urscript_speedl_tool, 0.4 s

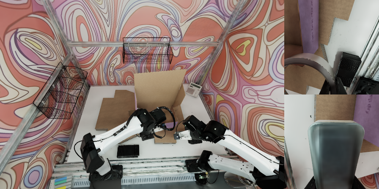R 298 720 276, -3 94 33, -13 -34 93, 48. L 27 689 271, -1 99 17, 23 17 -96, 10. Camera 887, 1 77 64, 100 -1 0

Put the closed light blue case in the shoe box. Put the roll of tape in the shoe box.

speedl(in_tool([-0.002, 0.002, -0.001, 0.00, 0.01, 0.02]), a=5) # right
rq_move(240) # right
speedl(in_tool([0.002, -0.001, -0.002, 0.00, 0.00, 0.01]), a=5) # left
rq_move(255) # left
